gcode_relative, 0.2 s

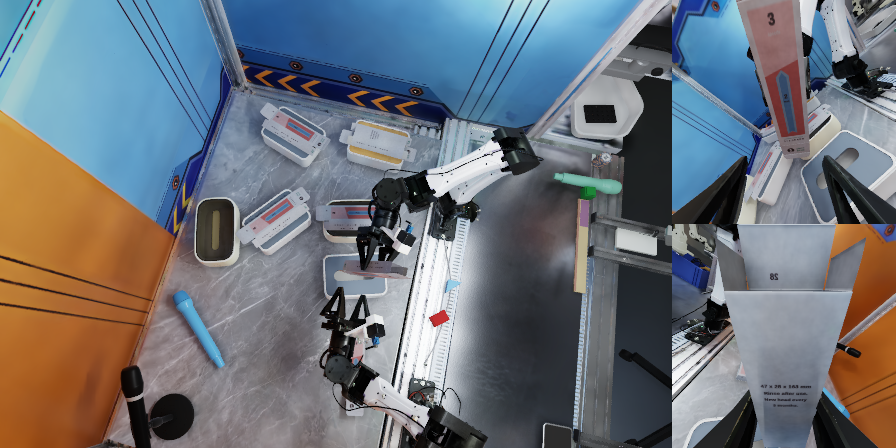R 205 -25 264, 6 99 -9, 83 0 55, 48. L 242 49 227, 0 -100 0, -71 0 -70, 78. Camera 250 190 1299, 6 -28 -96, -98 -20 0

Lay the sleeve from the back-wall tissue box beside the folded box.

T1 G91 G1 X2.1 Y1.3 Z-2.1 A0.8 B-2.7 C0.7 S36.8
T2 G91 G1 X-0.2 Y0.1 Z0.4 A-0.1 B-0.3 C-0.1 S76.3
